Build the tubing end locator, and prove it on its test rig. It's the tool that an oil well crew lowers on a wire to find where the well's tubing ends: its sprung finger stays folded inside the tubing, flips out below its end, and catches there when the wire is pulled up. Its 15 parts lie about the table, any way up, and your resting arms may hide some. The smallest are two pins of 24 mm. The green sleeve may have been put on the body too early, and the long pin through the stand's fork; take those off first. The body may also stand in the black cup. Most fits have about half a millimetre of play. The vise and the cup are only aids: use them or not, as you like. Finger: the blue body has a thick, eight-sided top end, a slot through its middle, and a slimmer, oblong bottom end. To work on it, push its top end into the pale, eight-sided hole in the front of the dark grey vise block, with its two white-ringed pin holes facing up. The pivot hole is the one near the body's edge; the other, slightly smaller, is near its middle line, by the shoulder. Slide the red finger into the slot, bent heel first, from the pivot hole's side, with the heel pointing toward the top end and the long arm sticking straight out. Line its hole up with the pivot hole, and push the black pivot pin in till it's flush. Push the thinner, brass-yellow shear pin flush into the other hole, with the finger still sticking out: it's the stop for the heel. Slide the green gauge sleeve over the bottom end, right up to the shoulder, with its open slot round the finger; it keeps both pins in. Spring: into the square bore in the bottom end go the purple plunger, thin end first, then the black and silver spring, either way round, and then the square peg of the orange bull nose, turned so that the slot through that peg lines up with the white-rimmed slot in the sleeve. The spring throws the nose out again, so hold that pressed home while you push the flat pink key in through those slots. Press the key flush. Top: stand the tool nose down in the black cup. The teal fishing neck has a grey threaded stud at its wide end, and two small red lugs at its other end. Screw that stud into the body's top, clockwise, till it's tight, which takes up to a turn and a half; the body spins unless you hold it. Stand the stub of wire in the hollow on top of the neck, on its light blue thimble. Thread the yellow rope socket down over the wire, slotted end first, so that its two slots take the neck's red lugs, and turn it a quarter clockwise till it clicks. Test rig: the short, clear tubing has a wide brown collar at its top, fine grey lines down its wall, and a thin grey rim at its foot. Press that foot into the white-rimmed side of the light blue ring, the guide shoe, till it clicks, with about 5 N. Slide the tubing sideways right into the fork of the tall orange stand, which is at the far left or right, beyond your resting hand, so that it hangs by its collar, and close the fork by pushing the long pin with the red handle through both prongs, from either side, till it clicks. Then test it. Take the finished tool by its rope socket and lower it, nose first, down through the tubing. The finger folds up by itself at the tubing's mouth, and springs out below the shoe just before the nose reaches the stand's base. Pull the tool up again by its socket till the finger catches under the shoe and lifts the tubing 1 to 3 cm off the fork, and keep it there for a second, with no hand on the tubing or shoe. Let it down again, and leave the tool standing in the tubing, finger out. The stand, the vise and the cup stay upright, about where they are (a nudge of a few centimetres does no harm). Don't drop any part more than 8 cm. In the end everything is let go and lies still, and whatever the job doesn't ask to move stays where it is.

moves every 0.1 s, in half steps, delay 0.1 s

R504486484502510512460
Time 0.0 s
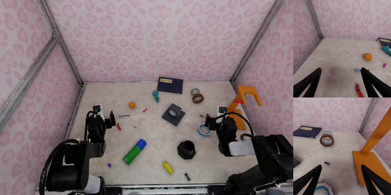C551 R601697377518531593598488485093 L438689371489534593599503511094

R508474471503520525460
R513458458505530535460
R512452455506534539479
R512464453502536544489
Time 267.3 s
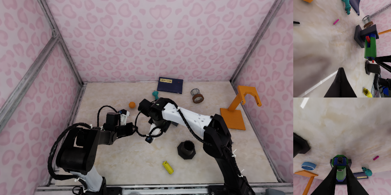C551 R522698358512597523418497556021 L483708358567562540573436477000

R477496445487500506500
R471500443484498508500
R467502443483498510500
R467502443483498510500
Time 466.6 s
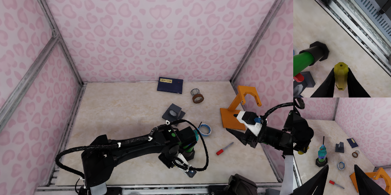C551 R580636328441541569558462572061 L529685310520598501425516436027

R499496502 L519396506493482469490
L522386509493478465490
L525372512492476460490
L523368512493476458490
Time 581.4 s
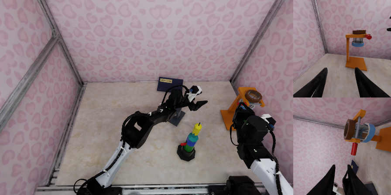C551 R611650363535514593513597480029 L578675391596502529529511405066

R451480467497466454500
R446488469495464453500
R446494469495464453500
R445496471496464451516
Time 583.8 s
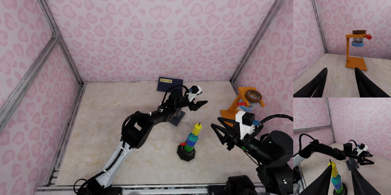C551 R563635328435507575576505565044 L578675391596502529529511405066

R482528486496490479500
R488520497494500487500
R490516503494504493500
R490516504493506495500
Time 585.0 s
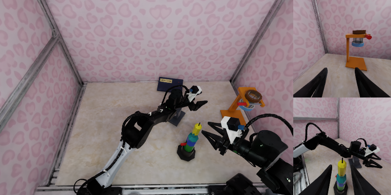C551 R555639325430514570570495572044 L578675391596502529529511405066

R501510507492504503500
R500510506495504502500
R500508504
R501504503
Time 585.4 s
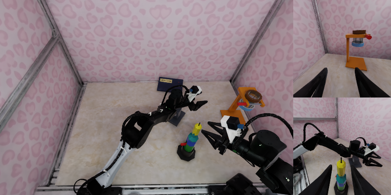C551 R555640326431515571571497570044 L578675391596502529529511405066

hold
hold
hold
R493514508
R485526516498500499500
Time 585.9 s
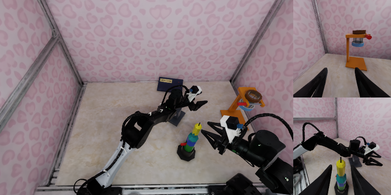C551 R555640326431515571572498570044 L578675391596502529529511405066

R480534518
R486520514
R489510511
R492504510
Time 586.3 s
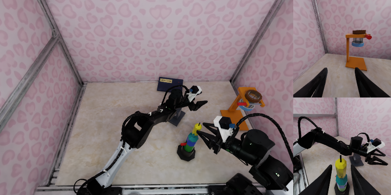C551 R553646328431518570571499570044 L578675391596502529529511405066

R488508508
R489512511
R490508509
R493506508
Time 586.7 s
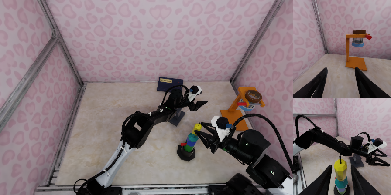C551 R551648330431517571572499570044 L578675391596502529529511405066

R491506507
R491506505
R492502503
R496498500
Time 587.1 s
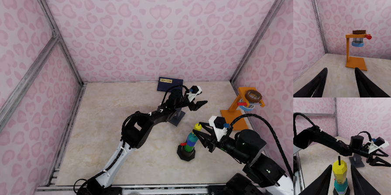C551 R550650331432517571572499570044 L578675391596502529529511405066

R498496499
hold
hold
hold
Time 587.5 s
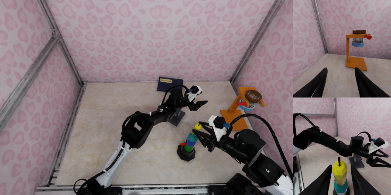C551 R550650331432516571572498570044 L578675391596502529529511405066

R499500497500498500460
R501498498500498500460
R501500498500498500474
R501500498500498500474
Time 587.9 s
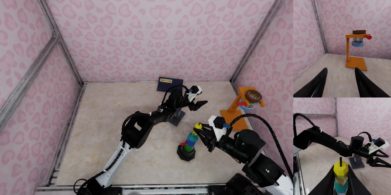C551 R550649331431516571572498570026 L578675391596502529529511405066

R499500497500498500474
hold
hold
hold
hold
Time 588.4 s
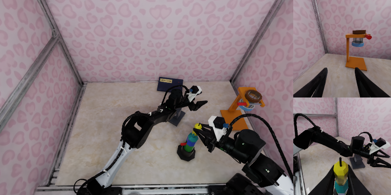C551 R549649331431516570571499570026 L578675391596502529529511405066

hold
R500488500504500502490
R500476500507500503490
R500462500509500506490
R500446500510500506490
R500426500509500506490
R500406500509500506490
R500386500512500507490
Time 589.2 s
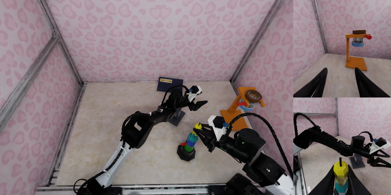C551 R549649331431519570571499571026 L578675391596502529529511405066

R502370496515500510490
R502354494521500513490
R504340495524502516490
R505354498527502518490
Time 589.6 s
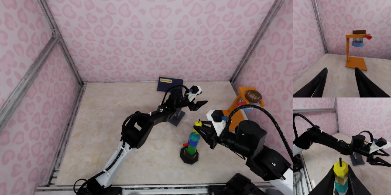C551 R549646331432527568571501571026 L578675391596502529529511405066

R503348497526502517490
R503352497521502513490
R520356508517508511490
R539374522515516510490
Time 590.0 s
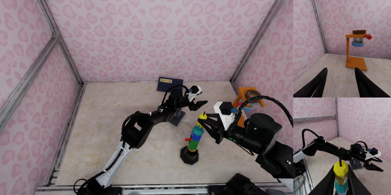C551 R549629331431523569571499571026 L578675391596502529529511405066

R559398530513524510490
R565410531512526507490
R565404526516526509490
R563396526519524508490
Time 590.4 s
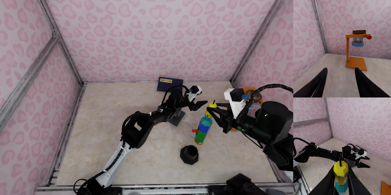C551 R559621338443525578581501559026 L578675391596502529529511405066

R561392525519522506490
R540404514519512506490
R538406513522512505490
R543410517520514504490
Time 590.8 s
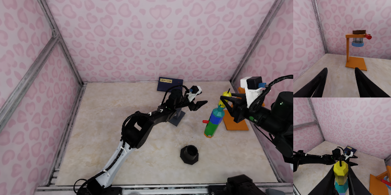C551 R570613344455524586589502545026 L578675391596502529529511405066

R553400524518518503490
R542402515521514502490
R538402513523514501490
R543406515522516500490
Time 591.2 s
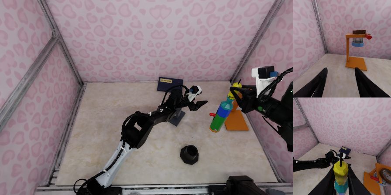C551 R578608349465525590593504535026 L578675391596502529529511405066

R555402524520522499490
R543410517520516499490
R543410517520518498490 L514488482492500499500
R551410518518520499490 L527478461486500498500
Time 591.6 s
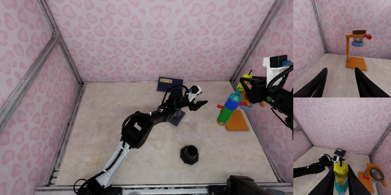C551 R587601354475525594597503525026 L578675391596502529529511405066

R563404526518526499490 L539468442480500496500
R550414520519522497490 L534462449484500498500
R550420520519524497490 L531438450483498493500
R559422520516528498490 L524420456484494491500
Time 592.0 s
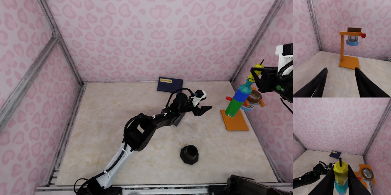C551 R596594359486525596599502514026 L585678383596506526526503403066

R571414527516532498490 L526418452480494490500
R559422520519526497490 L516428466484494491500
R561428520519528497490 L524434456481494492500
R565434522517532496490 L527442450478494495500
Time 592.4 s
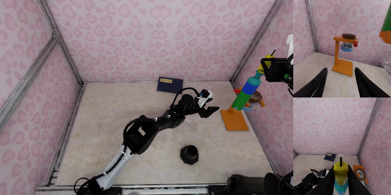C551 R605589365498525597600502501026 L589672376596505526526495404066

R577426529517536496490 L529438445476494495500
R559430520519528495490 L519442458483496495500
R563442519517530496490 L519436458481496492500
R568452519517534496490 L522434457479494494500
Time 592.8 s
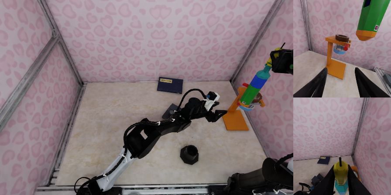C551 R615586371511527596599501488026 L595668367597506525525485405066

R580446526519538495490 L527430450477494493500
R581456529520536493490 L518428460484494491500
R573458527522532494490 L510426476493496491500
R561454520523528492490 L496426498499494491500
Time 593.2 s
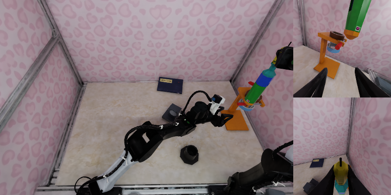C551 R626589376525530592596501473026 L600669359597510524526474407066

R551446518527524492490 L491428505501494492500
R544442520528520490490 L490426509504494491500
R534440516528516490490 L491424507505494489500
R528436516528512490490 L491428507506496490500
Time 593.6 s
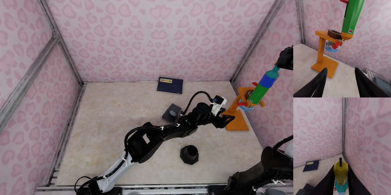C551 R632592378533532589594500465026 L601669358596511524527472408066

R526436515527508492490 L493448506506496491500
R526436515527508492490 L496480505
R524434516527506492490 L500510504
R518430514528504490490 L504524502
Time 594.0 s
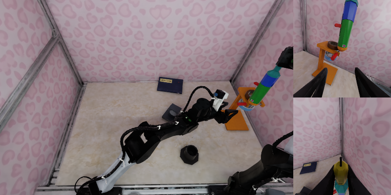C551 R636594380536532588592500462026 L599657358596504527527474407066

R518426514530504490490 L504524502
R513422510531504489490 L504524502
R512420507531504489490 L503522499
R510420508531502487490 L503522499
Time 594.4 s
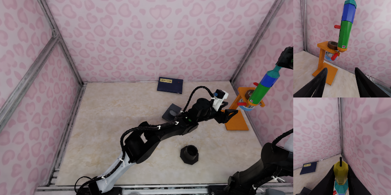C551 R637595381536533587592501461026 L599657359596504527527474407066

R510420508531502487490 L502522501
R510420508529504486490 L502522501
R510420508529504486490 L502522501
R510422506529504486490 L503522499
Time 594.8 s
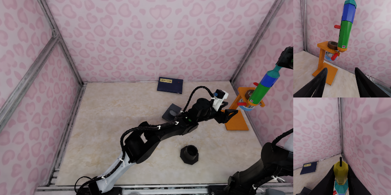C551 R637595381536534587592501462026 L599657359596504527527474407066

R509422506529502486490 L502520501
R508424507529502486490 L502518501
R508426507529502486490 L503514499
R509436510527502487490 L501508498
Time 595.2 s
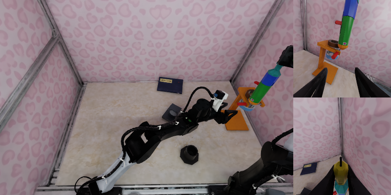C551 R637593381536532588592501462026 L600658359596505527527473408066

R509444510524502488490
R507448509522502489490
R506456507519502490490 L501494498
R504464506516500493490 L501494498
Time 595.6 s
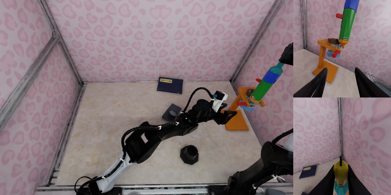C551 R638589382537527589592501461027 L600660359596506527528473408066

R502470505513500494490 L501494498
R503472503513500494490 L501494498
R503474503511500494490 L500496500
R501474503510500496490 L500496500
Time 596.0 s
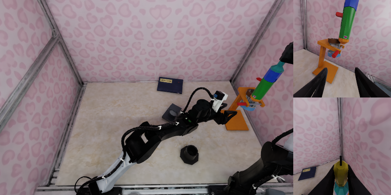C551 R638588382538525589592501461027 L600660359596506527528473408066

R501474503510500496490
R502474501510500496490
R502474501510500496490
R501474503510500496490
R501474503510500496490
R501474503510500496490
R501474503510500496490
R497474492510500496490
R490474481510500496490
R487476473510500496490
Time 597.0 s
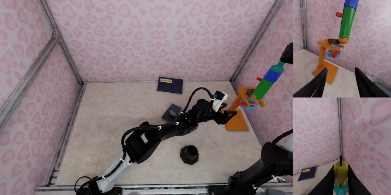C551 R638588382538524589592501461027 L600660359596506527528473408066

R482480469508500497490
R480500468
R481520473493498508490
R482532480490496509490
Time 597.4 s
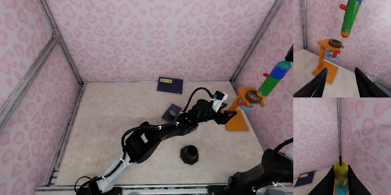C551 R638580378541514590591499459026 L600660359596506527528473408066

R486538492487496510490
R485540494487496510490
R484538491487496510490
R484536487487496510490
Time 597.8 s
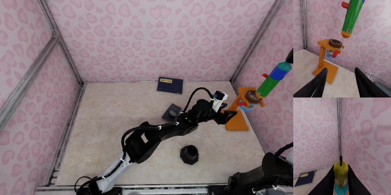C551 R637580375541513590591499459027 L600660359596506527528473408066

R483532484487496510490
R484532487487496510490
R486538492487498510490
R488542497485496511490
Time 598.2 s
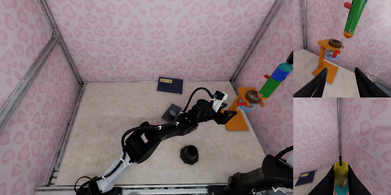C551 R636579373541512591591499459027 L600660359596506527528473408066

R488544502485496511490
R488540504487496512490
R488540504487496512490
R490540503487496512490
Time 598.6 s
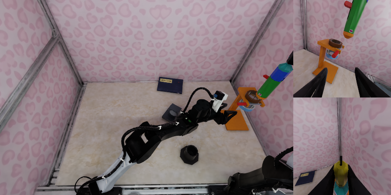C551 R635579372541512590591499459026 L600660359596506527528473408066

R493538501487498510490
R493532501488498508490
R494522500491498505490
R496510498
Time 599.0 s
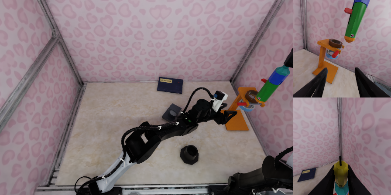C551 R635584373540518590591500459027 L600660359596506527528473408066

hold
hold
R499496502
R499496502
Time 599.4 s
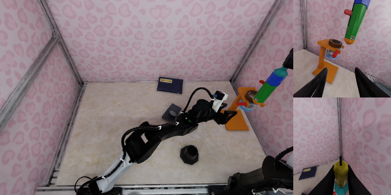C551 R634585372540520590591500460027 L600660359596506527528473408066

R499496502
hold
hold
hold
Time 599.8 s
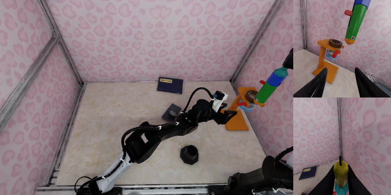C551 R634585372539520590592500460027 L600660359596506527528473408066

hold
hold
hold
hold
hold
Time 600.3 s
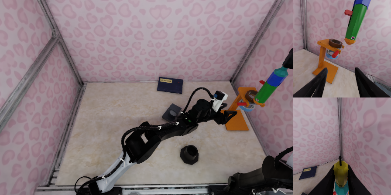C551 R634585372539520590592500460027 L600659359596506527528473408066

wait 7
R505496509504500500490
R510496519507500499490
R514498529510500497490
R518504535508500497490
R520508536507502499490
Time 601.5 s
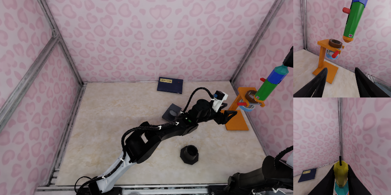C551 R635583374539516591592501460027 L600659359596506527528473408066

R519506534507502499490
R519508534505502498490
R518512529
R519514527503502499490
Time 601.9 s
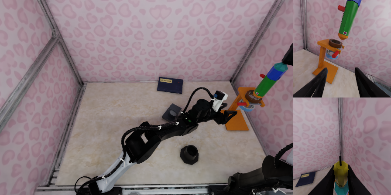C551 R636582378539511591592501460027 L600659359596506527528473408066

R519514527
R519514527
R515512526503502499490
R513510520
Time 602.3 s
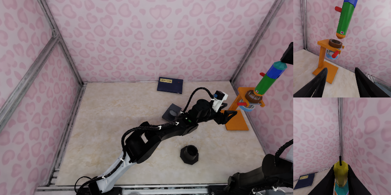C551 R637583381539510591592501460027 L600659359596506527528473408066

R512508513
R510506508
R510506508
R510510506
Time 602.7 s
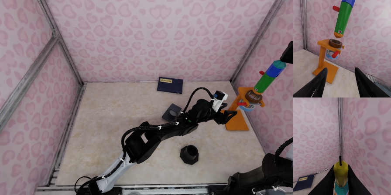C551 R638583382539509591592501460027 L600659359596506527528473408066

R510510506
R508512507
R507510505
R505506504
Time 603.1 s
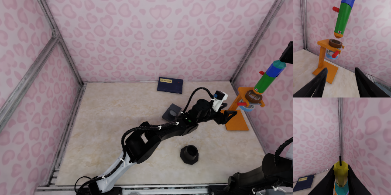C551 R638584382539509591592501460027 L600659359596506527528473408066

R506504502
hold
hold
hold
